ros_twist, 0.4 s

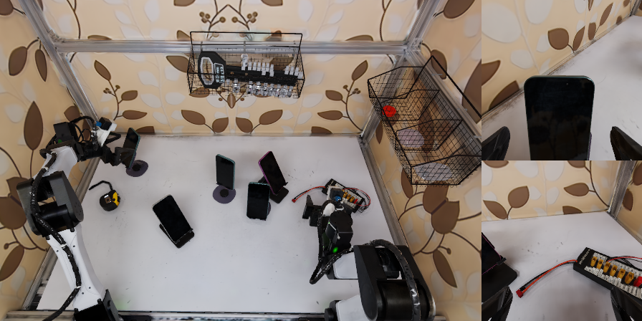R 356 -314 101, 97 -8 -23, -10 -99 -5, 93. L 563 383 142, 63 -66 -42, -73 -69 -1, 93. Camera -121 -51 883, 63 1 -77, 1 -100 0

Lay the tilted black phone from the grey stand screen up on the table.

right_twist: {linear: {x: 0.000, y: 0.000, z: 0.000}, angular: {x: 0.00, y: 0.00, z: 0.00}}
right_gripper: {position: 0.093}
left_twist: {linear: {x: 0.019, y: -0.017, z: -0.012}, angular: {x: 0.00, y: -0.01, z: 0.01}}
left_gripper: {position: 0.093}
